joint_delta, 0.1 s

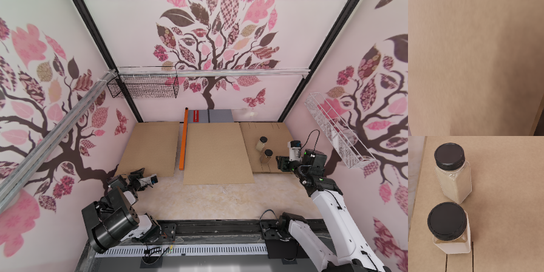R joints -13 50 39 -27 -8 -6, 289 -350 192, 79 -4 -61, -5 -100 -1, 61. L joints 42 82 15 25 38 108, 283 423 49, 85 -6 -53, -53 -15 -83, 57. Camera -58 63 800, 64 0 -77, -2 -100 -1

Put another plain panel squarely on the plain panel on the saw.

R500500500500500500499 L554511493622640533486
